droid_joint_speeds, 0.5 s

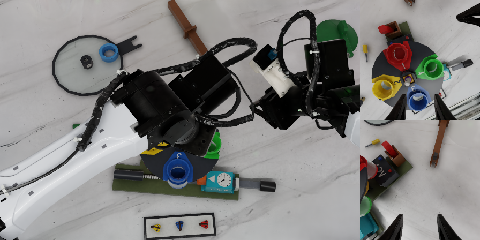R joints 11 87 61 -31 -22 -25, 354 -168 129, 40 46 -79, 69 -72 -7, 45. L joints -53 104 101 -68 -6 -28, 258 -13 194, 26 -19 -95, -43 -90 7, 35. Camera -10 16 853, 41 -1 -91, -1 -100 1

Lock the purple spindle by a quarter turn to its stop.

[0.18, 0.53, 0.46, 0.02, 0.26, 0.27, 0.52, -0.02, 0.14, 0.22, -0.26, -0.08, -0.46, 0.63]
